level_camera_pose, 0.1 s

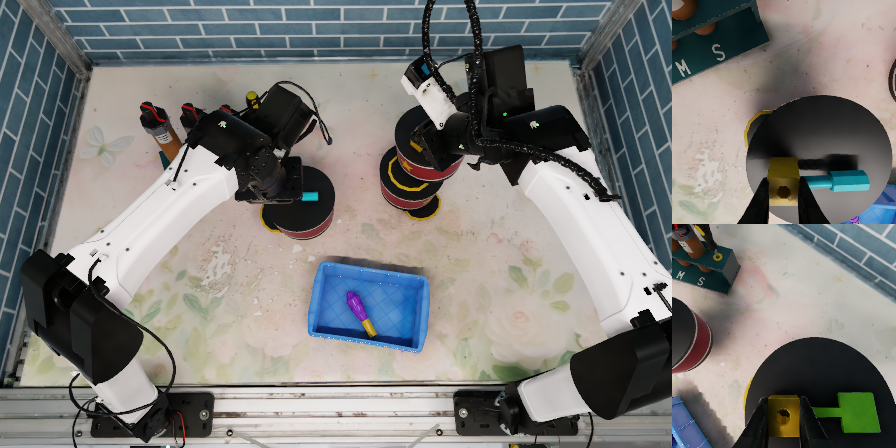R 129 616 400, -40 76 50, 76 -3 65, 22. L -103 692 339, 5 97 25, 100 -6 1, 22. Camera 845, -1 93 37, 100 1 0
R532654350460576550576497565022 L474673335505597525600494501022

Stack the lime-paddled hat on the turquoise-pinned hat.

R533653342446577535554500584011 L472669332499596527596494526011
